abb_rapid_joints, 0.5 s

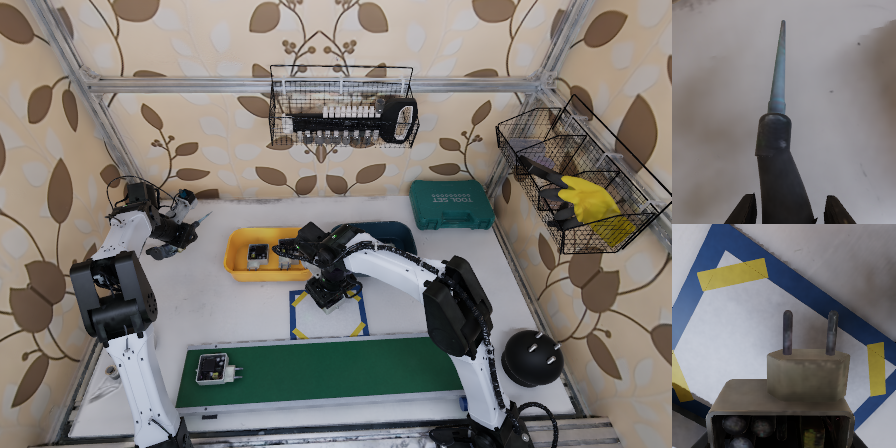R joints 43 123 103 -63 1 9, 327 -5 86, 10 8 -99, 55 -83 -1, 59. L joints 14 134 113 -44 19 37, 556 380 83, 49 -22 -85, -47 -88 -4, 38. Camera -107 30 867, 65 -7 -76, -9 -100 2
T_ROB_R: MoveAbsJ [43.1,122.8,102.7,-63.0,1.3,9.4], vmax, fine, tool0;
T_ROB_R: g_MoveTo 58.7;
T_ROB_L: MoveAbsJ [13.6,133.5,113.4,-43.5,19.1,37.5], vmax, fine, tool0;
T_ROB_L: g_MoveTo 38.2;

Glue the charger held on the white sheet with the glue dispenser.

T_ROB_R: MoveAbsJ [41.4,94.6,77.0,-64.4,4.1,22.5], vmax, fine, tool0;
T_ROB_R: g_MoveTo 18.5;
T_ROB_L: MoveAbsJ [14.2,137.7,106.7,-31.1,21.8,33.3], vmax, fine, tool0;
T_ROB_L: g_MoveTo 0.0;
